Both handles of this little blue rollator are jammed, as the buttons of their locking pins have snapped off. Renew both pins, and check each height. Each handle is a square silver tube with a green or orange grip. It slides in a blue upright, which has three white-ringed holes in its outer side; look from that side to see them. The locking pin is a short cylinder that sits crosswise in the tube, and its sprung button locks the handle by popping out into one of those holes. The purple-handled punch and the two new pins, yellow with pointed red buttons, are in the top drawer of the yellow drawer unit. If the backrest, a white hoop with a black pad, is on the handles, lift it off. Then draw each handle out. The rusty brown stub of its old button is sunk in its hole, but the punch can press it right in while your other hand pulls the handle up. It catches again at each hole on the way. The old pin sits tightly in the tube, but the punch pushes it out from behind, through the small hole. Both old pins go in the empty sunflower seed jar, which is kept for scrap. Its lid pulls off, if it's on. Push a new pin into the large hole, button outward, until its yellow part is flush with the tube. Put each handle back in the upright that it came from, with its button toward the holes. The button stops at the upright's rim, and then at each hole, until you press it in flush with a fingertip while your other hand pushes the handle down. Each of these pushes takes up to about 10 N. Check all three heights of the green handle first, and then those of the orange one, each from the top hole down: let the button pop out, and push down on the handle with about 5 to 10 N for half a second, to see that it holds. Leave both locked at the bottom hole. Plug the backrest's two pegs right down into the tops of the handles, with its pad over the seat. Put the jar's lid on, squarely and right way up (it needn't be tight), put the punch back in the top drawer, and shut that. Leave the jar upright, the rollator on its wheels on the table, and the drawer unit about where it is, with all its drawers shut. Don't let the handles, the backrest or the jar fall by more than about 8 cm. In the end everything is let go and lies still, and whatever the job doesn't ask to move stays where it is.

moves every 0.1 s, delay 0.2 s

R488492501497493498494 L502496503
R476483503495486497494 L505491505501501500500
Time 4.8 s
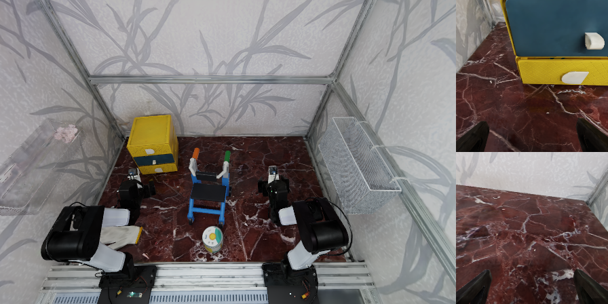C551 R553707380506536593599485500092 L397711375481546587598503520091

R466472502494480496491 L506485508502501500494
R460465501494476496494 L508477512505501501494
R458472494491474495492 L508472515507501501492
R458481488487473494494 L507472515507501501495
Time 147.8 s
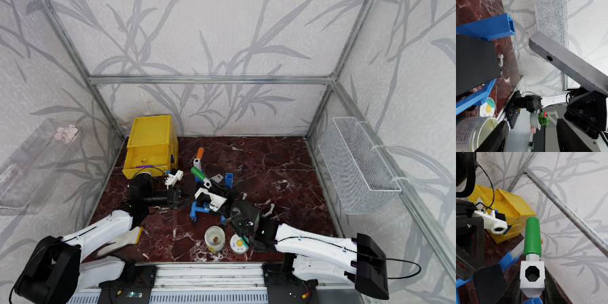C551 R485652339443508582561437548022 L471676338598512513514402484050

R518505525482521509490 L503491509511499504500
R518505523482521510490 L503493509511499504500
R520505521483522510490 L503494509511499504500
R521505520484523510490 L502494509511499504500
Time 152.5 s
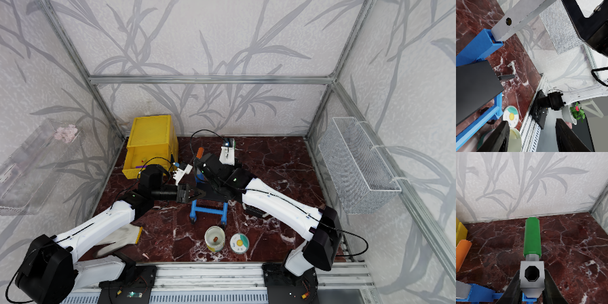C551 R503653368514542590599497486022 L478673340596526512529417452049

R498499499
R498499499
hold
hold
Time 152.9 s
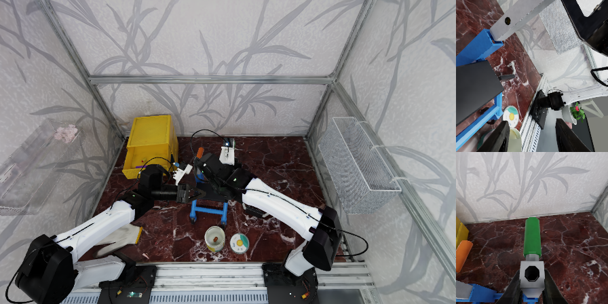C551 R502653368513542590599498486022 L478673340596526512529417452049

R500498499
R501497499
R501497499
R501498499
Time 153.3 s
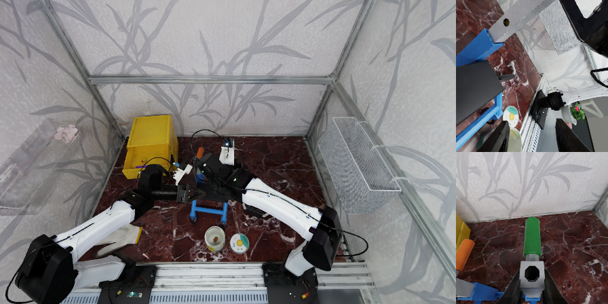C551 R502654368512543590599499487022 L478673340596526512529417452049

R501497499
R501496500
R502496500
R502496500501500501490
R501496499
R501497500
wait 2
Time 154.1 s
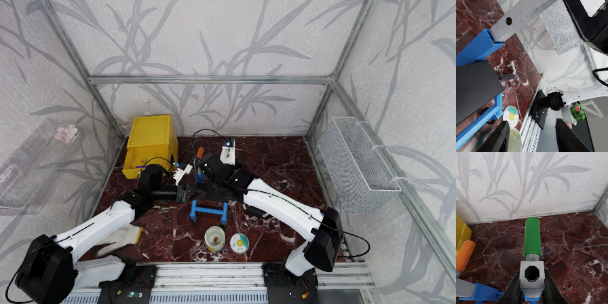C551 R502653367512542590599500487022 L478673340596526512529417452049

hold
R499502501
R499504501
R499506501
R499507501
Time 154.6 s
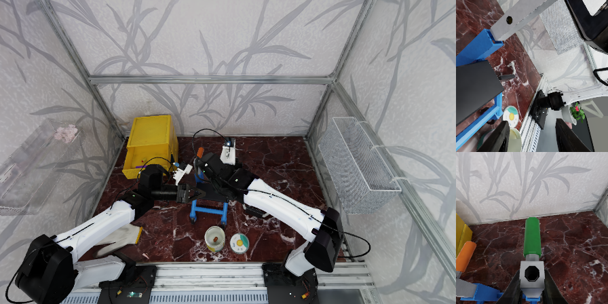C551 R502652368512542590599501487022 L478673340596526512529417452049

R498506501501500499490
R498506501
R498508501
R498510501
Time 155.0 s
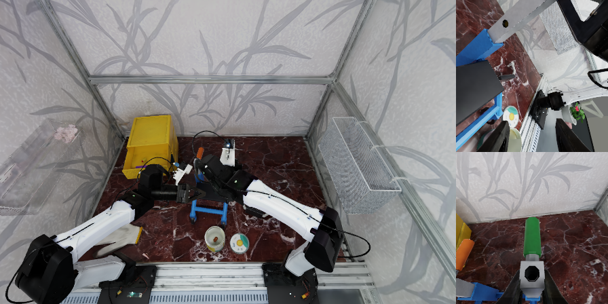C551 R502655368512542590599501487022 L478673340596526512529417452049

R499511501
R499509501
R499506501
R499504501
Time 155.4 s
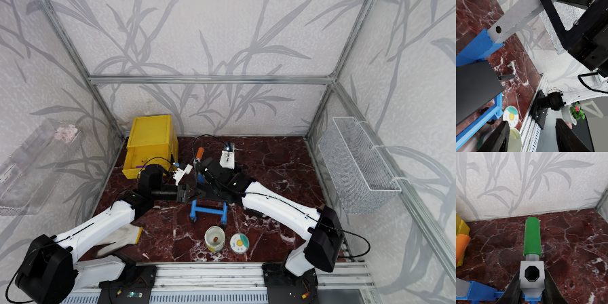C551 R502660368512542590599500487022 L478673340596526512529417452049

R500505501
R501506500
R500506500
hold
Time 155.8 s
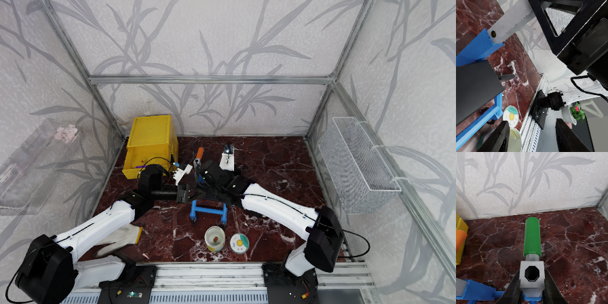C551 R502662368512542590599500487022 L478673340596526512529417452049

hold
hold
hold
R500501501500501498514 L494497508507499504495
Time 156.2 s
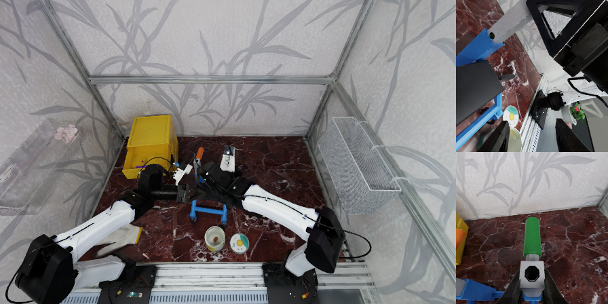C551 R502663367512542590599501487022 L478673340596526512529417452049

L489493516514498509495
R503503499499502497521 L484490522520498512500
R506507497497502496511 L481493523521498515500
R505497487497502496510 L480503519518499517500
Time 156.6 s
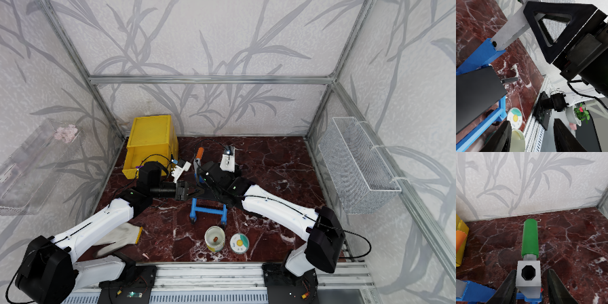C551 R502662368512540591599501486037 L476669343595528515532422447044

R504486476497502496505 L481510516515500519500
R502479472497501496500 L484513512511500517500
R491477477499500498500 L481515513511501519495
R484482485500499499500 L478515515512502521495
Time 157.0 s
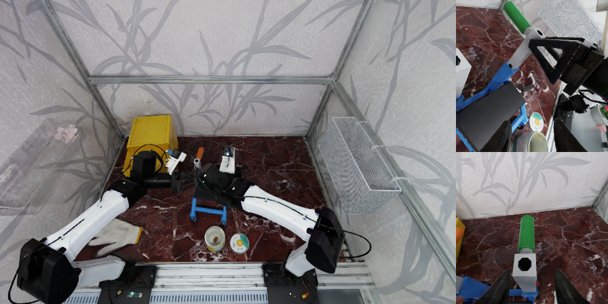C551 R502661364514541590599499485049 L471665350590536524542438433044

R477492491 L475515518513503523495
R471502496497500497500 L473515519513505524500
R471511500496501495500 L471516519513506524500
R473513503496501496500 L470515521513507525500
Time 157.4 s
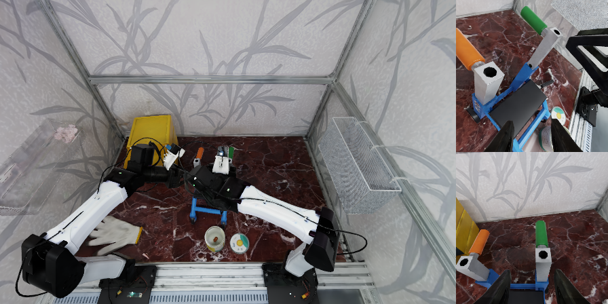C551 R495654360511539591599502488049 L464665357583548529551456426039

R476514503496502496500 L469512522513507524500
R476514503496502496500 L468508523513508524500
R474513502497501497500 L466506524513508524494
R474514500497501496500 L464505524513508524494
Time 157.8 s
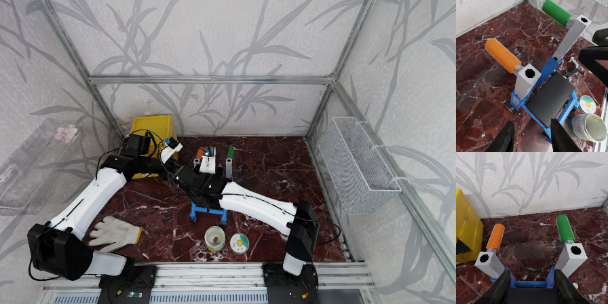C551 R485657362512541590599500487049 L456665366573560533555479419038

R484510498498501496500 L474508513508506518500
R483510498498501497500 L473509512507507518500
R482510499498501497500 L471508514507507519500
R485508500499501497500 L476507513506506515500
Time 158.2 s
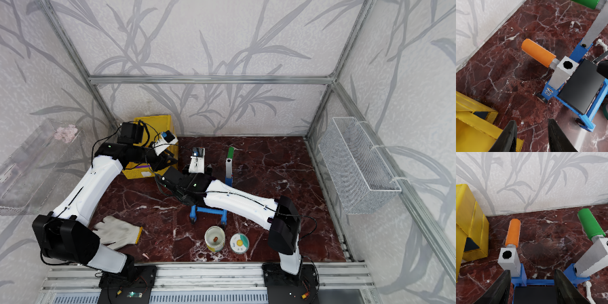C551 R476661363512543590599500487049 L446663374562568539553501415033

R483514500498501496500 L471509513505506517500
R482517501498501496500 L467511512504508520500
R484513501498501496500 L473510510502506516500
R492510499498501496500 L469515507501507518500
